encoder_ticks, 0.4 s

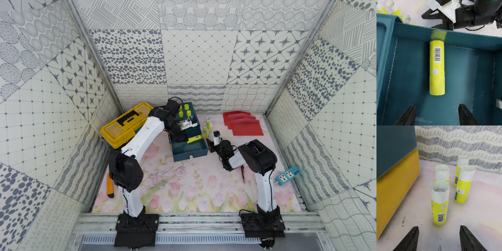R joints 24 125 47 64 2 0, 471 -97 49, 89 36 -27, 38 -93 0, 46. L joints -25 106 105 -67 19 42, 368 77 225, 16 -47 -87, -94 -35 1, 47. Camera -110 63 901, 63 -1 -77, -1 -100 0
2323,3475,2581,2773,2071,2049,46,1761,3250,3244,1283,2269,2521,47

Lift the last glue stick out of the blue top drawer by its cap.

2322,3476,2583,2766,2071,2050,46,1744,3266,3143,1404,2258,2496,48
